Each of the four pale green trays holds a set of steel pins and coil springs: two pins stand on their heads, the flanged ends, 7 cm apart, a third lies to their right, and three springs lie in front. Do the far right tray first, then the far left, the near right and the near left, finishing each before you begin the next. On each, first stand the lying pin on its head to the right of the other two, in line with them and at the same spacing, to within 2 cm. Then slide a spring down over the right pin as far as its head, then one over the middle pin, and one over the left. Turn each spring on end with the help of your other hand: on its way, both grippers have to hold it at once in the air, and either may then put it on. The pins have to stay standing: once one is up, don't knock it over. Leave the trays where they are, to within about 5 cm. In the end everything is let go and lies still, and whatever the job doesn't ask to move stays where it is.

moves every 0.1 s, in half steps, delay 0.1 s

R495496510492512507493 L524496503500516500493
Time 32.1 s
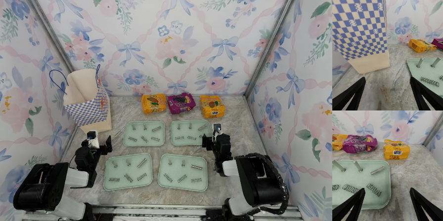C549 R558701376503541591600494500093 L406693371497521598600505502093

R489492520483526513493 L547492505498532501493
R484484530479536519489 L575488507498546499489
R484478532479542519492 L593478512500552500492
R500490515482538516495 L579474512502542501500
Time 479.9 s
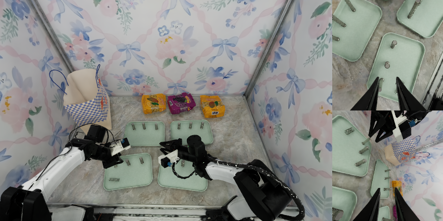C549 R487681349412525541495410543030 L437694337543589518541499409035

R499502498567482467500 L465486431497548503500
R500502500534490481500 L461490432499550502500
R502502499518496490500 L466488443501540502500
R500502500509498495500 L474502449501540502500
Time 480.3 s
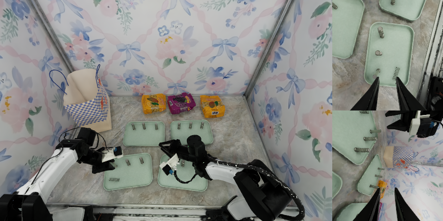C549 R487681349412525541477403509030 L429694330543590509523499403035

L484514453501540502500
L484526455496538501500
L486524460494530502500
L493524469494524502500
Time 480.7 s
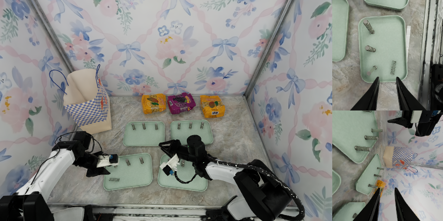C549 R487681349412525541475403505030 L426696325543590503506501400035

L497522476496518501500
L496520480496514501500
L496518487496512501500
L495518491496510501500
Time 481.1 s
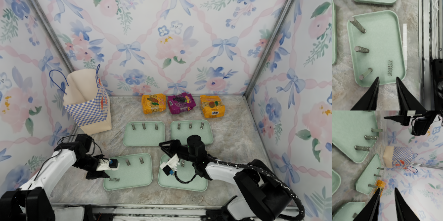C549 R487681349413525542475403505030 L425700323543590499497500400035

L495518491497508503500
L495518489497508503500
L495512489497506503500
L495508489497504503500
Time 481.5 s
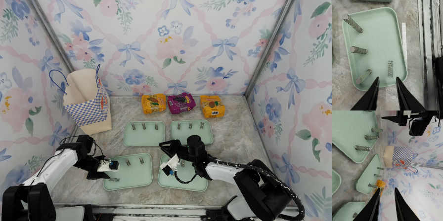C549 R487681349413525542475403505030 L425703323543590497493500400035

L495504489
L495502489
L497500489
L497500489
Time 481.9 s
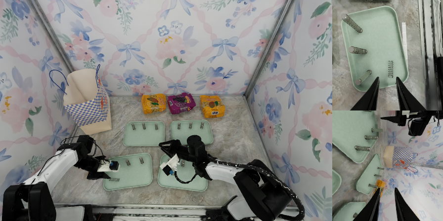C549 R487682349413525542475403506030 L425703323543590497492501400035

L497500489
L497500489
L499500490
L500498492
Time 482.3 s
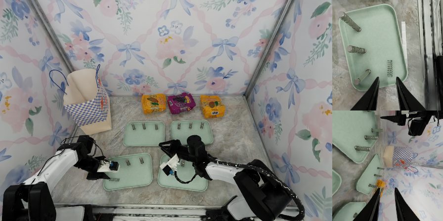C549 R487682349413525542475403506030 L425704322542591496492500400035

L501498496
hold
hold
hold
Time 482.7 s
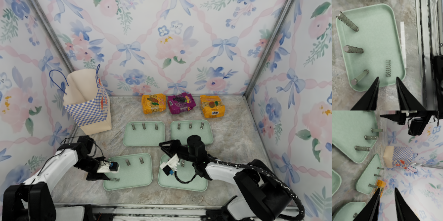C549 R487681349413525542475403506030 L425704321542591495492498400035

hold
L496520501502500499495
L494536500502500499495
L492548500
L494536508
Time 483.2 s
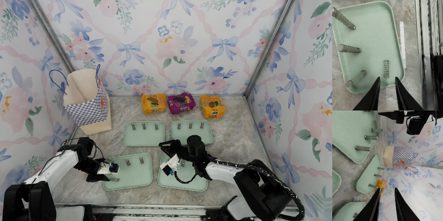C549 R487681349413525542475403506030 L424706320542590493492496400031

L496530514506502500500
L496526516506502500500
L497530511
L497528511
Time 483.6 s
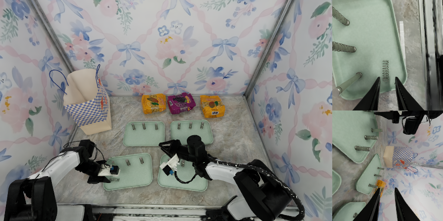C549 R487681349413525542475403506030 L424711320542590493491496400031

L497526511
L497524511
L497524509
L497522509
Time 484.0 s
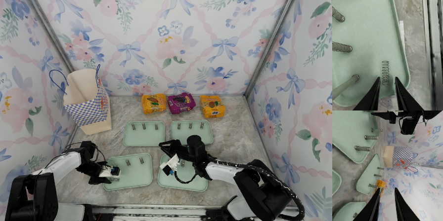C549 R487682349413525542475403506030 L424714320542590493491496400031

L497516509
L498510509
L498508507
L497508505
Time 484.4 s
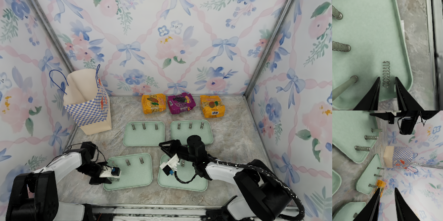C549 R487682349413525542475403506030 L424716320542590494491497400031

L499506504
L499504504
hold
hold
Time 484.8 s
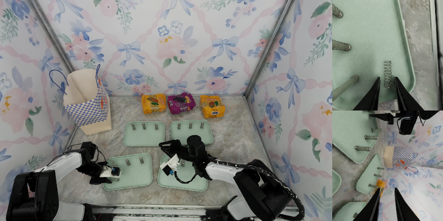C549 R487682349413525542475403506030 L424716321542591494491498400031

hold
hold
hold
L499500498500500500469
L499500498500500500469
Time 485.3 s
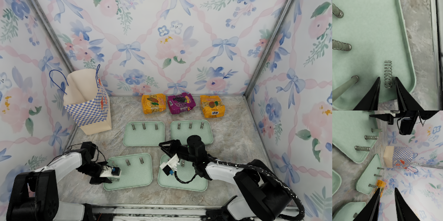C549 R487682349413525542475403506030 L424716321542591495491498400023

L499500498500500500485
L500498500500500500484
L500498500500500500484
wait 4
L500474500
L500448500
L501418502499494498490
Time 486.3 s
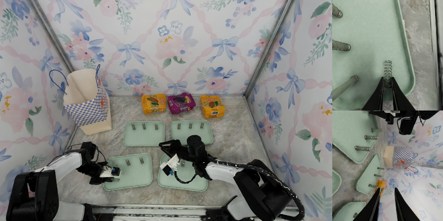C549 R487682349413525542475403506030 L424716321542591494491498400016

L501402504499488498490
L503416495494484495490
L517420495488474493490
L529418500482464489490
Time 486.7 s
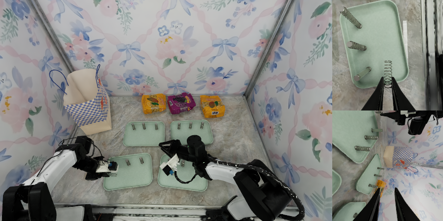C549 R487682349413525542475403506030 L423703323542591498495500400016

L531426507486466488490
L549434519488462487490
L566446524485460486490
L562454527488464487490
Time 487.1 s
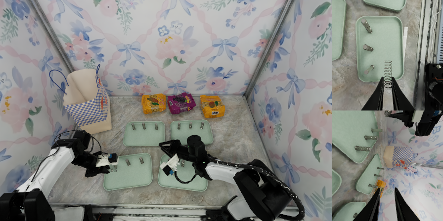C549 R487682349413525542475403506030 L427694324544590499510494401016

L566458541489458484490
L572466552489452484490
L567472551492458486490
L572470560493456485490
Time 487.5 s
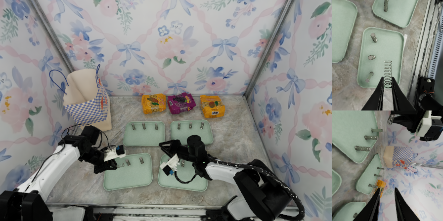C549 R487682349413525542475403506030 L436690327547589500526487404016

L576468565495454485490
L571468562498460486490
L574468565498456486490
L577466569496454487490
